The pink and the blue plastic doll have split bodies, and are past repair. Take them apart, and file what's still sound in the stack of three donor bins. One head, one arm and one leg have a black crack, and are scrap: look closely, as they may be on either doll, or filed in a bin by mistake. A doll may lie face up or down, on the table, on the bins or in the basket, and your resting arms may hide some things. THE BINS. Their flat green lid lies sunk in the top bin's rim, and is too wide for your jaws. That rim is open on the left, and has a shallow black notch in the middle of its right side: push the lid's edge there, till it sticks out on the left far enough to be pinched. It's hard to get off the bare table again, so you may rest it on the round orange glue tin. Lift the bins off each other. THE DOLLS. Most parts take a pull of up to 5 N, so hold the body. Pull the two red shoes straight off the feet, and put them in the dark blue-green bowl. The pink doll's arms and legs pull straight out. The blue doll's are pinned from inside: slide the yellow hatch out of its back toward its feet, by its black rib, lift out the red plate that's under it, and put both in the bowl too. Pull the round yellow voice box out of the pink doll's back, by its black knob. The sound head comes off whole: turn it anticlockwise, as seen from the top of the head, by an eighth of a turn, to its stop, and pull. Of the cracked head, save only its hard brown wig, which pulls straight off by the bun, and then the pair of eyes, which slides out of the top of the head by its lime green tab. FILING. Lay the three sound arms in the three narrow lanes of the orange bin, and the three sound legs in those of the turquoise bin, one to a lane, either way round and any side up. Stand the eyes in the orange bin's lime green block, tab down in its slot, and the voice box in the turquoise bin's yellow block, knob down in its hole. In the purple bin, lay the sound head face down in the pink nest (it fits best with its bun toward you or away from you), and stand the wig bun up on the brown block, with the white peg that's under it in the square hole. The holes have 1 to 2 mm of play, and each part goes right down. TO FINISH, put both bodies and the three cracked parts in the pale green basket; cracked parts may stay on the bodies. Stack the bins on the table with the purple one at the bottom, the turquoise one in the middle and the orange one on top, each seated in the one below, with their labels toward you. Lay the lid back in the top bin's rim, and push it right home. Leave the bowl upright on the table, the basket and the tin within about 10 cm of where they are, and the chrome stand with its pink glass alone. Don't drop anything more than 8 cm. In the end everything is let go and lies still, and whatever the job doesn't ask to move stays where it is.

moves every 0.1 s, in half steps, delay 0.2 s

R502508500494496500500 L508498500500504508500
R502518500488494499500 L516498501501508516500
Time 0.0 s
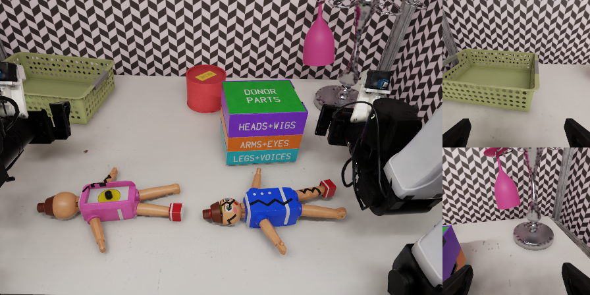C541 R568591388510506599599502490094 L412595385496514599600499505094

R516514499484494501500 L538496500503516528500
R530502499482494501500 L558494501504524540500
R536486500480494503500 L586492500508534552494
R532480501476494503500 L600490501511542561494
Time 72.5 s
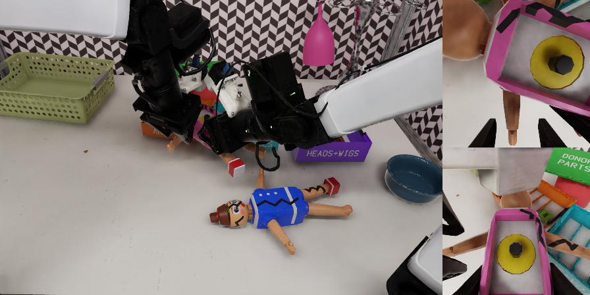C541 R498600376442555560573501569060 L482601369514597522589498454041

L492514504
L492512502
L492512502
L492512502
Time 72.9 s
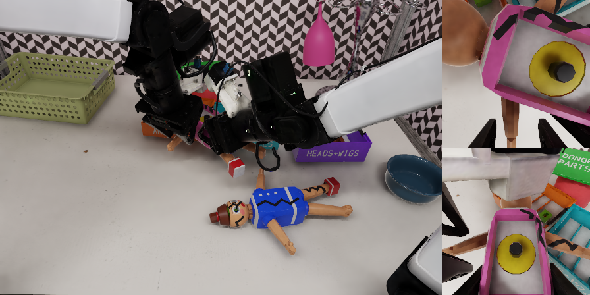C541 R498600376442555560573501569060 L483601370514596523589498454041

L492510502
L494506504
L498502502
hold
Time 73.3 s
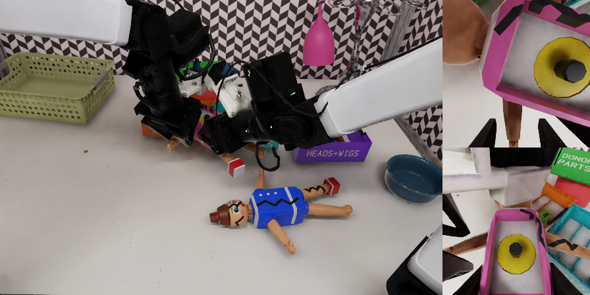C541 R498600376442555560573501569060 L482603370514597522588498453041

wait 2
L498502500
L496506500
L496506500
hold
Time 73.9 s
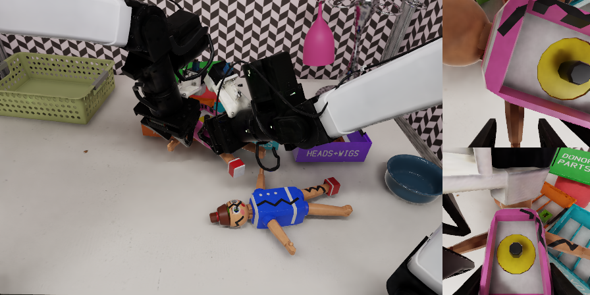C541 R498600376442555560573501569060 L482604370514596522588498453041

L500498502500500500460
L500496502500500500460
L500496500500500500483
L500496500500500500487
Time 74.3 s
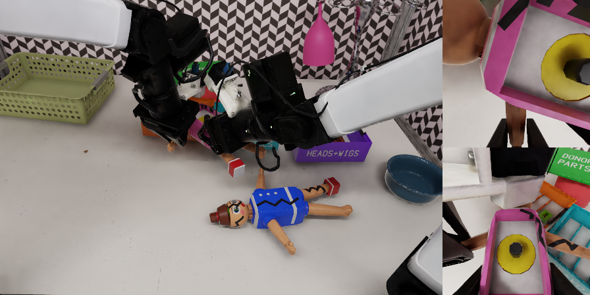C541 R498600376442555560573501569060 L481604370514597522588498453015

L500498500500500500487
L500498500500500500487
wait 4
R506496506502504498490 L494500492496500502490
R511494513504508498490 L489502483492500506490
R517490519508514498490 L483506473488500507490
R525486527510518498490 L478510463483500511490
R532482536514524497490 L472512455479500513490
R540478544516528497490 L467516442475502517490
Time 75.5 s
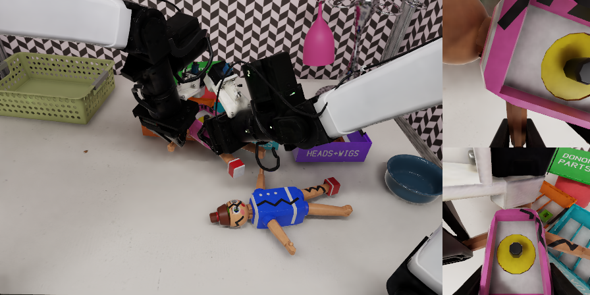C541 R498600376442555561573501569060 L481604369513597522588498453015

R546474552518532497490 L461520436471502519490
R544470550518530499490 L459522438473500521490
R538466546516526501490 L462520446477500517490
R524470535514518503490 L474516461483500513490
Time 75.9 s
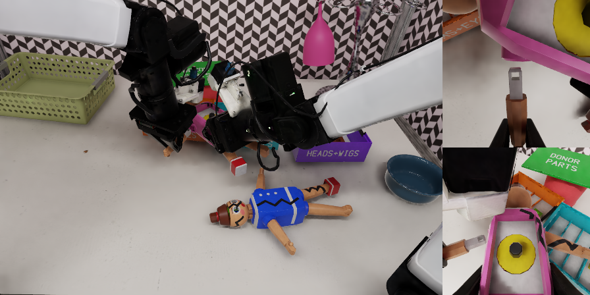C541 R502600380451554568579495561060 L478605364509599512588498452015

R513472525512512505490 L483514471488500509490
R509478518510508506490 L487512477492500508490
R507480514508506504490 L491510482494500506490
R505482512508506504490 L493510486494500506490
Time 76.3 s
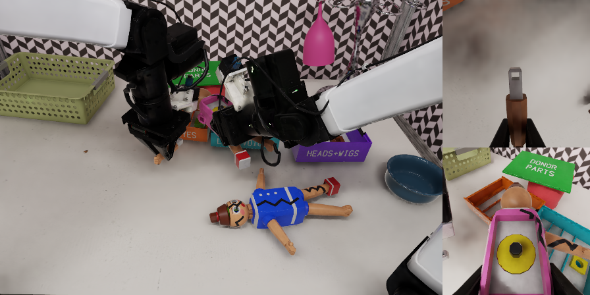C541 R504598382455553572582493556060 L476606361505600508588499452015

R505482512506506504490 L493510486494500506490
R505482512506506504490 L493510486494500504490
R504484510506504504490 L493510488
R504486508504504504490 L494510492
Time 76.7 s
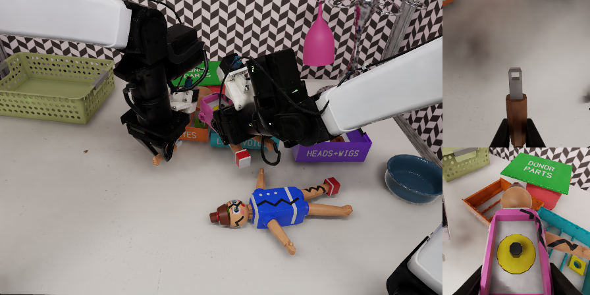C541 R505598383456552573583492556060 L475606360505600507588499452015

R502488506504502504490 L498506494
R500492502
R500494500
hold
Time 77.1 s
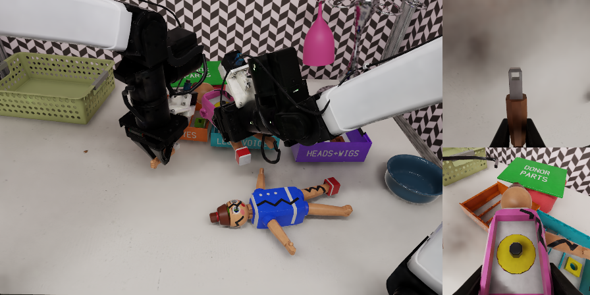C541 R505596384456550575584492554060 L474607359503600505588500452015

hold
hold
L494498506502494500490
L489494512504488500490
L479486529510476500490
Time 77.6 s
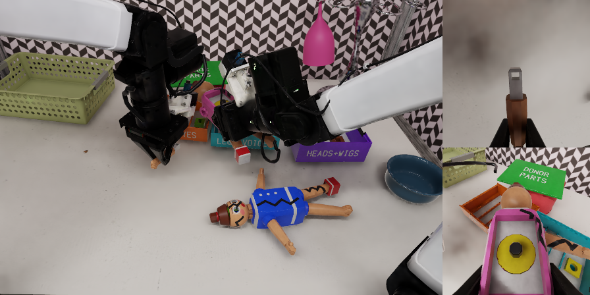C541 R505596384456550575584492554060 L474607359504600505588499452015

L468476545514464499490
L451466574522450495490
L442458595528442493490
L439464609534440492490
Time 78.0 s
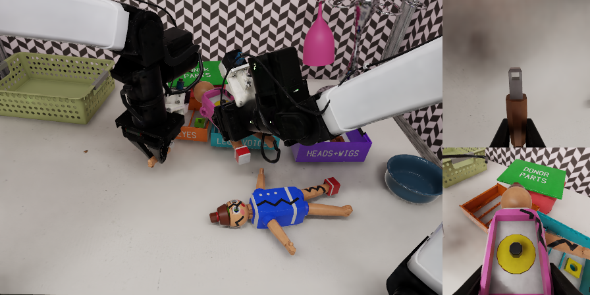C541 R505596384456550575584492554060 L470608362502600506594500465015

L443470618536442492490
L458494598532456493490
L470518581524468497490
R500504498 L485526555516482499490
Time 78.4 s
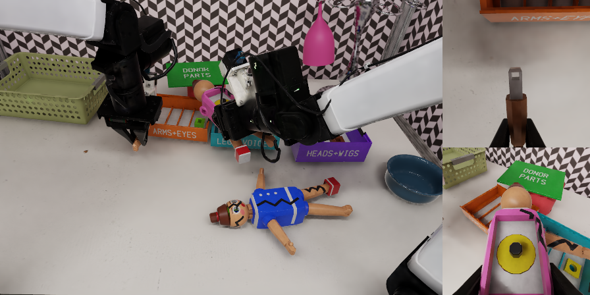C541 R505595384456549575584492554060 L459607375500599516600501494015

R500504498 L492530536510490500490
R500504498 L495514524508494500490
L497498524510496500490
R500504498 L497492522510496500490
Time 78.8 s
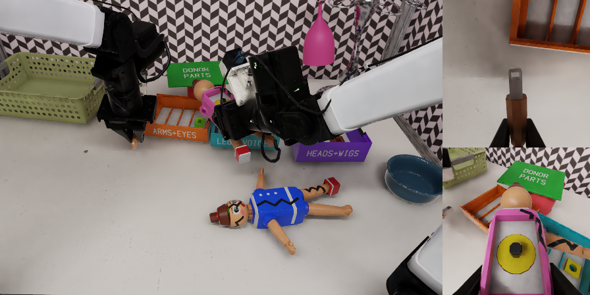C541 R505595384456549575584492554060 L458612379499598518600500501015

L495492520510498500490
L495492520510498502490
L495492518510498502490
L495494516508498502490
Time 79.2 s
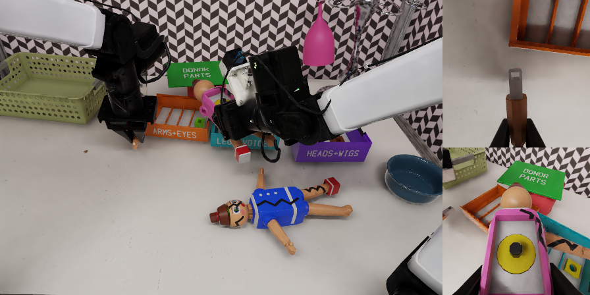C541 R505595384456549575584492554060 L458612380500598519600500502015

L497494512
L498496506
L500496504
hold
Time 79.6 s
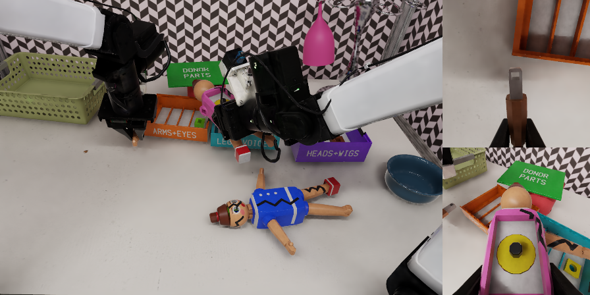C541 R505595384456549575584492554060 L457612381498597522600501502015

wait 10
R506506490496502498490 L500494498
R511508482492502498490 L498490496498502500490
R522506461484504499490 L494476504500506500490
R531502443478506501490 L489462512502508500490
R535490424468510509490 L479452529506512500490
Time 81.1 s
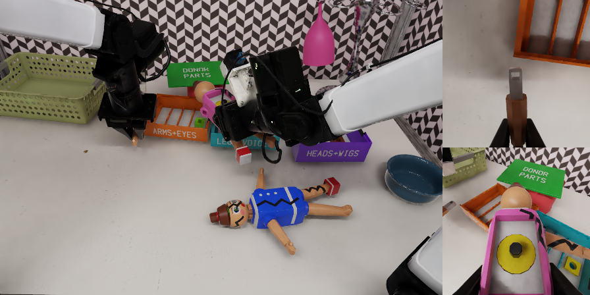C541 R506596383456550575584493554060 L457611382498597523600501502015

R534484411457512516490 L472450541508514498490
R526482407445516524490 L467454559512516499490
R518484407435518531490 L467462569514518499490
R508486416424520535490 L480482577514518499490
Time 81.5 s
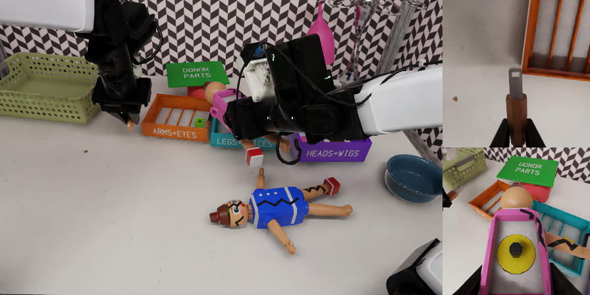C541 R512589372456555571587508548060 L453603390500596529600500500015

R497478424420522540490 L494506584514518501490
R491474434418524544490 L525532575512516501490
R487476437416526546490 L549546566510514498490
R489482443412526546490 L564548547508512498490
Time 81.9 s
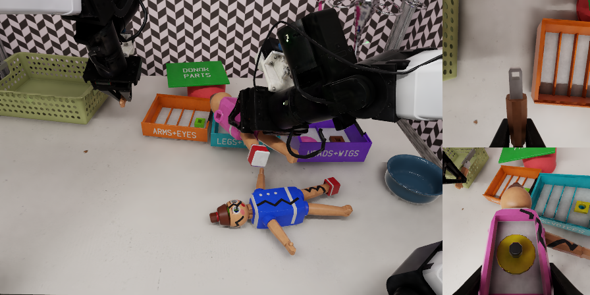C541 R512584362450566555586540531060 L449600402501593536600501496015

R486484447410526548490 L576544535508512498490
R482488451410524548490 L575536521506510498490
R476494453408522550490 L567528517506508498490
R472498457408520550490 L545520516504504498490
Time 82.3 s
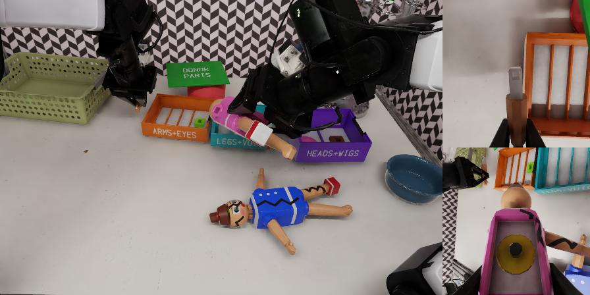C541 R511580356439569539575566499060 L458608407503593537600501490015

R470496459408520552490 L531516513
R468494464410518552490 L520512511
R467494468412518552490 L516510509
R467506470418514548490 L514508507
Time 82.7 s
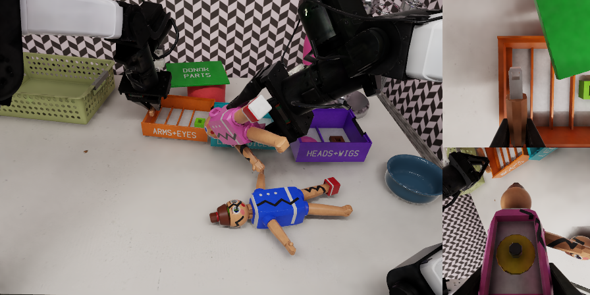C541 R509579353428565523554574461060 L463610408504593537599500489015

R471518471422512547490 L514508507
R477534469430508537490 L514510505
R481540471439504529490 L514510505
R485534475455500522490 L512508505
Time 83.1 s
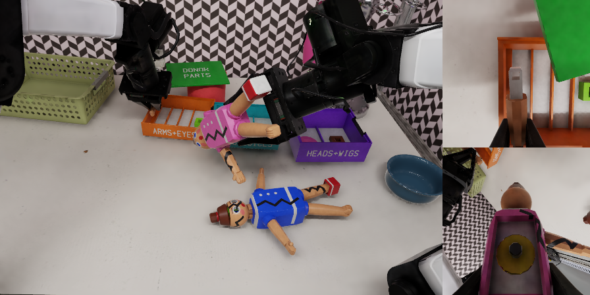C541 R506581352417554514533567433060 L463610408504592538599500490015

R487528477465496516490 L508504504
R491516480475492513490 L502500504
R493510482480490509490
R495510482482490507490
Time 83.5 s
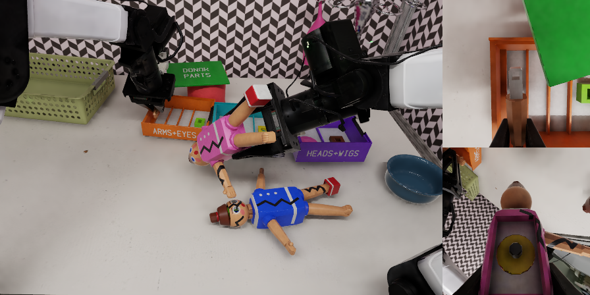C541 R505585351414550511525559424060 L465612409504592538599500489015

R495512480482490505490
R495512478482490505490
R495512478482490505490
R497510480484492505490
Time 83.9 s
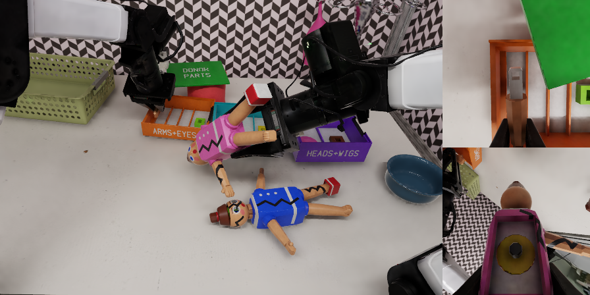C541 R505585351414549510525559423060 L465612409504592538599500489015

R497506482488492503490
R499504484492494502490
R501504488494496502490
R500502492
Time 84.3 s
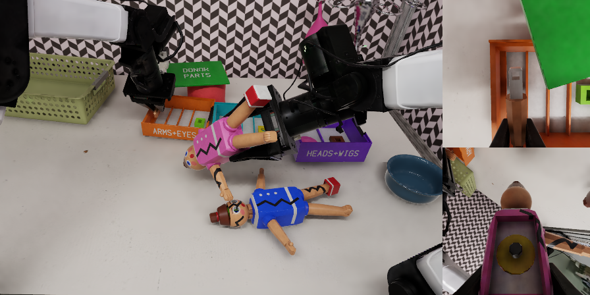C541 R504586349412548505526556421060 L465612409504592538599500489015

R500502496
R502504498
R502504498
hold
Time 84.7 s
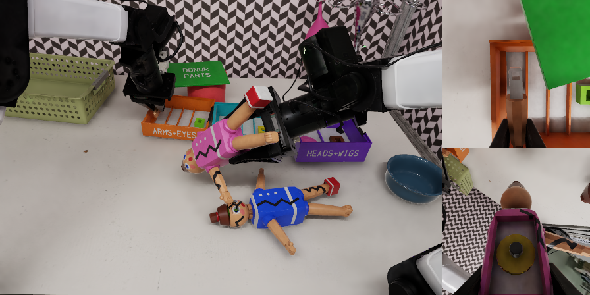C541 R504586348412547503527555421060 L465612409504592538599500489015

hold
hold
hold
L502506506502500500490
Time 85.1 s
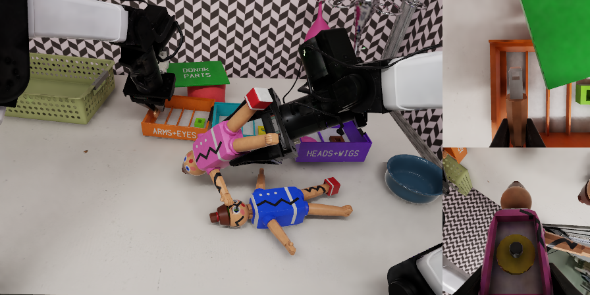C541 R504586348412547503527554420060 L465611409504592538599500489015

L505512512504502500490
L503526512
L504540508
L500550500498500502490
L496558492494500504490
L494552492494500504490
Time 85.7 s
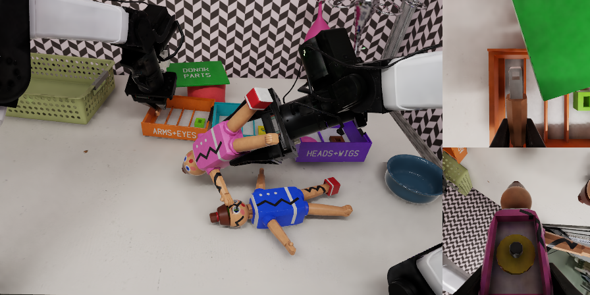C541 R504586348412547503527554420060 L465613411505591541599499489015

L494546490494500504490
L496534492
L496528492
L496528492
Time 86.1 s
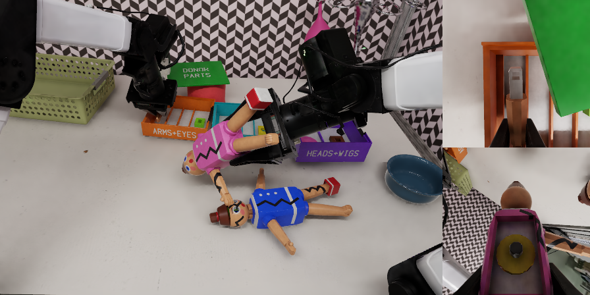C541 R504586348412547503527554420060 L465616411505591540599500489015

L496528492
L496528492
L494528490
L496524492496500502514
L496516494498500502508
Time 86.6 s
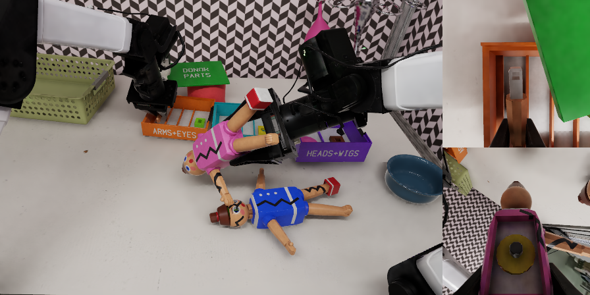C541 R504586348412547503527554420060 L465618410504592540599500489015

L500504500500500500506
L500500500
hold
hold
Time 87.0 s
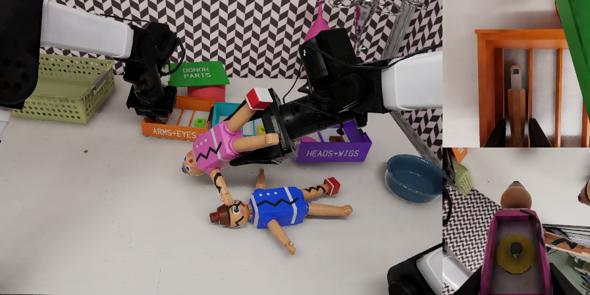C541 R504586348412547503527554420060 L465620410504592539599501489023

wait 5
L500494498
L498492496
L498482496
L496472494
L500452502504502498500
L503434512508502498500
L495424512514502497500
L487418513520502495500
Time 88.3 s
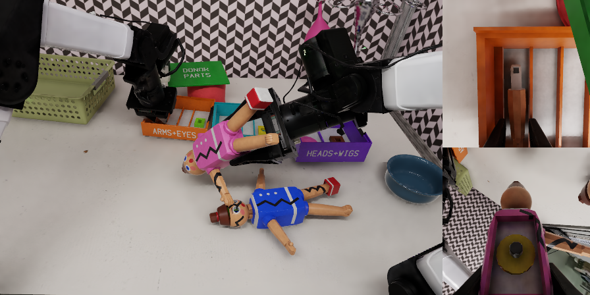C541 R504586348412547503527554420060 L464620409503592538599501489022

L474424501524500495500
L462428494526500497500
L464436498522498497500
L474442507520498497500
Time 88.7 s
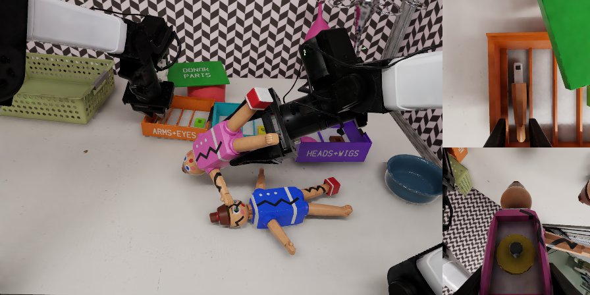C541 R504586348412547503527554420060 L462615407505590542599501488022

L483452513516498497500
L491460512514500497500
L497460512512500497500
L500458510512500497500
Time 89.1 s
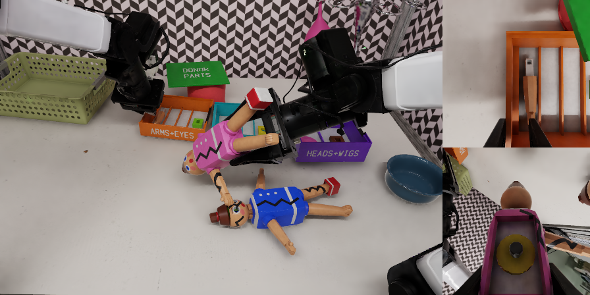C541 R504586348412547503527554420060 L459613407504589546599501488022

L499456512512500497500
L498456510510500498500
L498462510510500498500
L498474508506498498500
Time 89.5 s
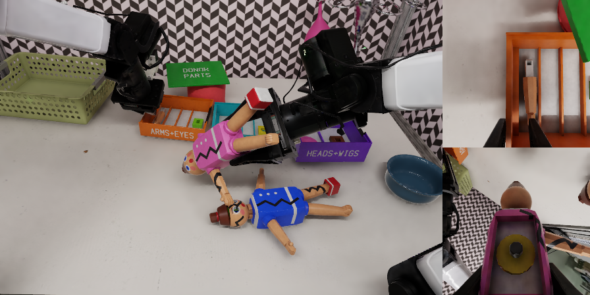C541 R504586348412547503527554420060 L459611407505588548599501488022

L500488506
hold
hold
hold
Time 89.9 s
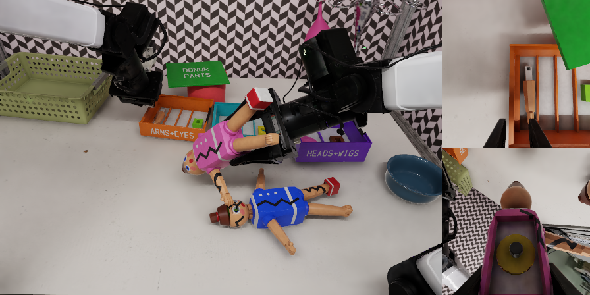C541 R504586348412547503527554420060 L459608408505586551599501488022

L496506508500502500500
L491512514502504500500
L491524518
L497536520
L507546516
L511556515494504500500
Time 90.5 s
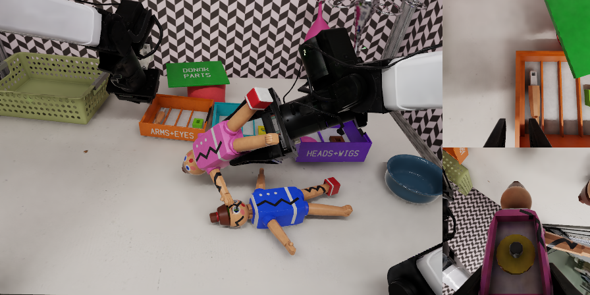C541 R504586348412547503527554420060 L456607410505585553599501489022

L509562514492504500500
L509558514492504500500
L507548512494504500500
L508542510496504498500
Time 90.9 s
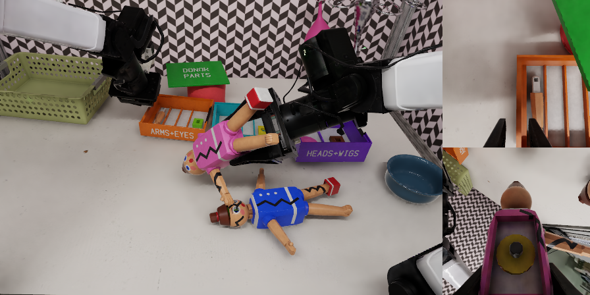C541 R504586348412547503527554420060 L457611412505585552599501489022

L508536504
L508534502496504498500
L508536498494504500500
L506536496492504500500
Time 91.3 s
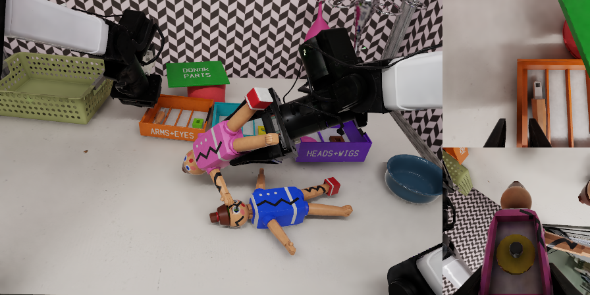C541 R504586348412547503527554420060 L457612414505584553599501489022

L506538496492504500500
L506538496492504500500
L504532496494502500500
L504518498
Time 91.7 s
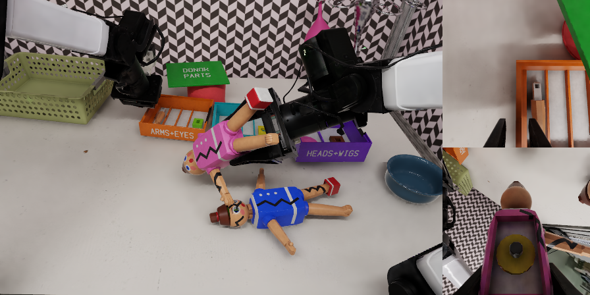C541 R504586348412547503527554420060 L457614414506585552599501488022

L502504500
hold
hold
hold
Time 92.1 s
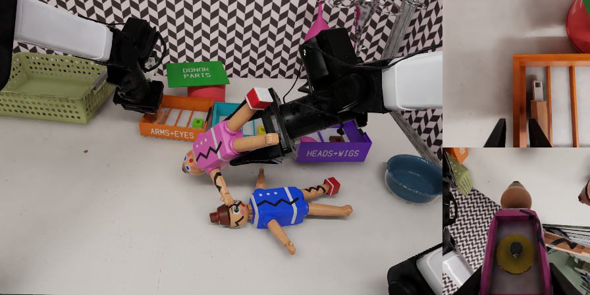C541 R504586348412547503527554420060 L458617414506586551599500487022

hold
L500502498498500502478
L500502498498500502478
L500502496498500500494
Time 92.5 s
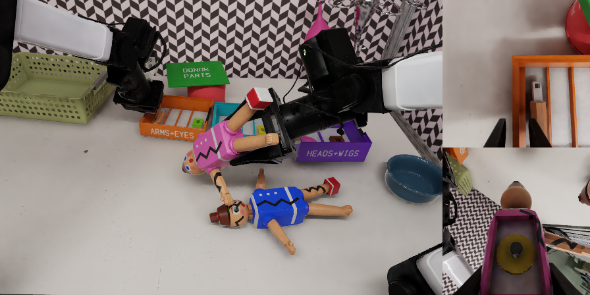C541 R504586348412547503527554420060 L458616414506586551599500487007

L500500498498500500495
L500502496498500500495
L500502496498500500495
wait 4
L496498494
L494496492
L491492486
L485486477
L479480473500498502495
L475474469502496500495
L476474453502494500495
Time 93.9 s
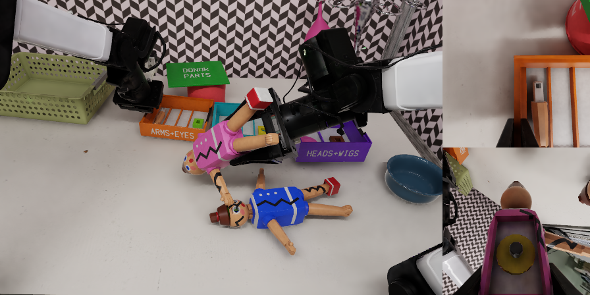C541 R504586348412547503527554420060 L457616413506586551599500488006

L477472439502490500495
L479472427502488500495
L483470425504486500495
L491470428506488500495
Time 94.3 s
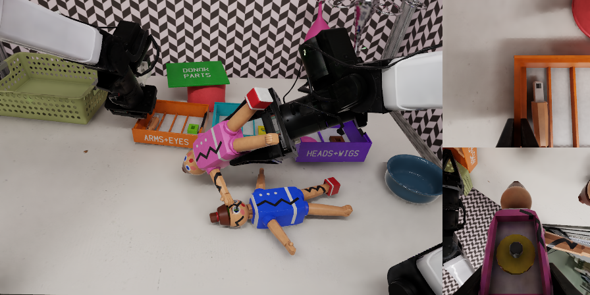C541 R504586348412547503527554420060 L454616404505587549600500490006

L497468432508490500495
L502474452510492498495
L503482472512494499495
L503490486510496498495
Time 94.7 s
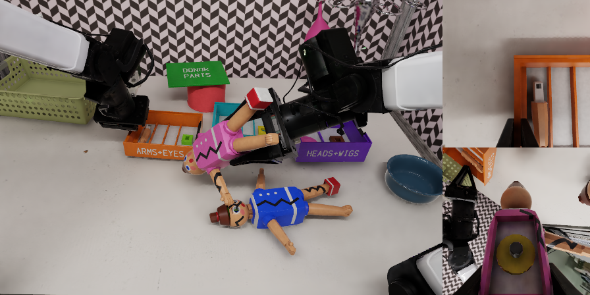C541 R504586348412547503527554420060 L452616392502588547600501495006

L505494488510498500495
L505496488508500500495
L505498486506500502495
L505498488
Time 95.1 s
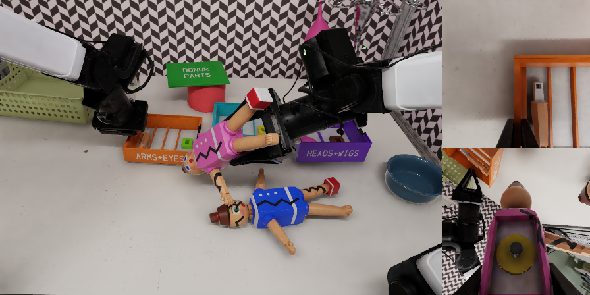C541 R504586348412547503527554420060 L452616391502587549600500497006

L503496488
L503496488
L503496488
L503496488
L503496488
L502498490502500502514
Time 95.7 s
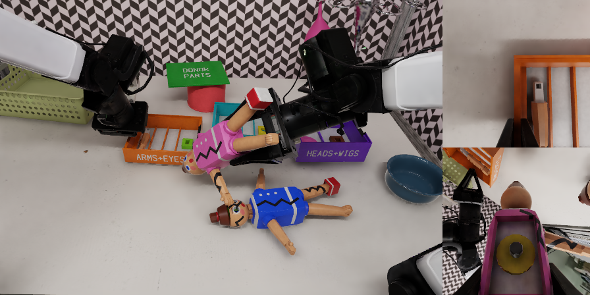C541 R504586348412547503527554420060 L452616391501586550600500497006

L502498492500502502512
L502498496500502500509
L496490506
L494488510
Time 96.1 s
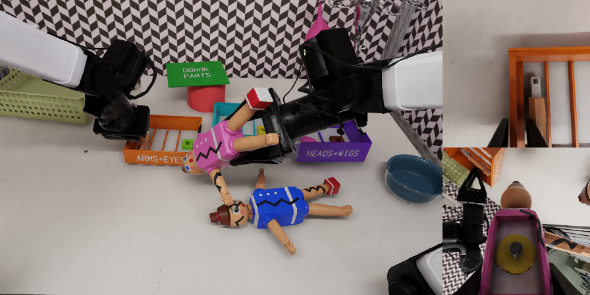C541 R504586348412547503527554420060 L454617388501587550600501496017

L496488508
L498490508
L498490508
L498494506
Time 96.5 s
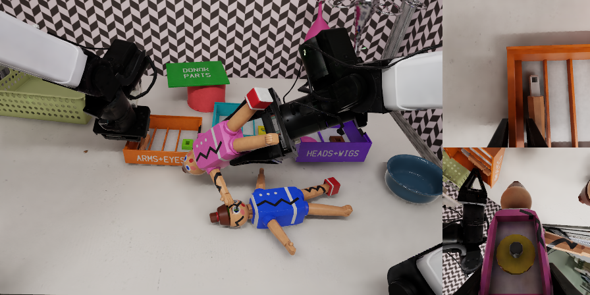C541 R504586348412547503527554420060 L454617388501587550600501495017

L500496506
L502496504
L502496504
L502496504
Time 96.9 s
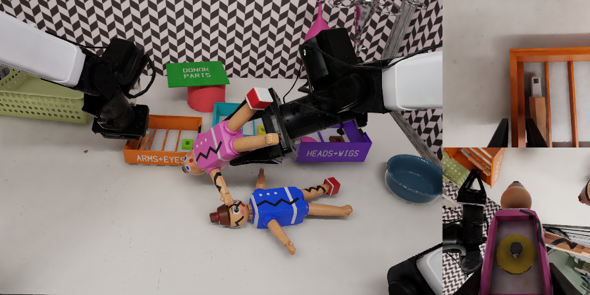C541 R504586348412547503527554420060 L453617388501587550600501496017

L502496504
L504496504
L504496504
L504496504
L504496504
L504496504
L502498502
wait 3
